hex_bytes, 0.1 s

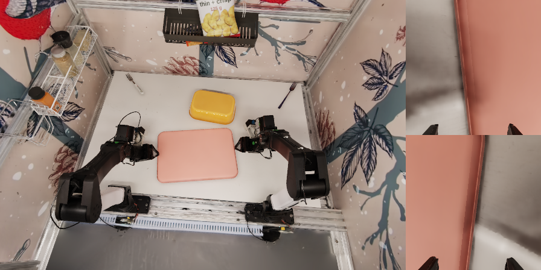R 196 935 423, -48 85 20, 88 46 16, 52. L -220 935 385, 46 85 25, 88 -47 -3, 52. Camera 983, 1 89 46, 100 -2 0

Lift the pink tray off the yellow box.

8017FA7FE8087FC7F66B28008008007F68008086C9
